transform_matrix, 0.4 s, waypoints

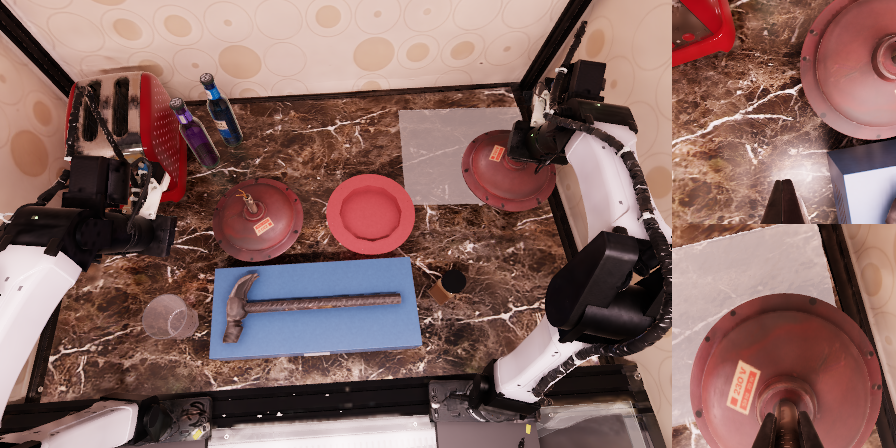R 451 -432 161, 42 -13 -90, -27 -96 1, 15. L 313 257 175, 35 -7 -93, -21 -98 0, 0. Camera 47 -44 800, 39 -1 -92, -6 -100 -2
right matrix: 0.865 -0.273 0.421 0.451 -0.240 -0.962 -0.131 -0.432 0.440 0.012 -0.898 0.161; gripper: 0.015
left matrix: 0.911 -0.208 0.355 0.313 -0.196 -0.978 -0.071 0.257 0.362 -0.004 -0.932 0.175; gripper: 0.000

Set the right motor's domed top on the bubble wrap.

right matrix: 0.878 -0.264 0.399 0.455 -0.243 -0.964 -0.104 -0.430 0.412 -0.005 -0.911 0.109; gripper: 0.000
left matrix: 0.912 -0.211 0.353 0.314 -0.197 -0.978 -0.074 0.257 0.361 -0.002 -0.933 0.175
